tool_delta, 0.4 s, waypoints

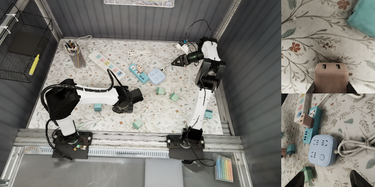R 232 784 641, -81 58 8, 48 59 65, 66. L -75 872 367, -2 97 23, 100 3 -6, 39. Camera 900, 2 88 47, 100 -2 0

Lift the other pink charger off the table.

R500500501500500500499 L504494499501503498488
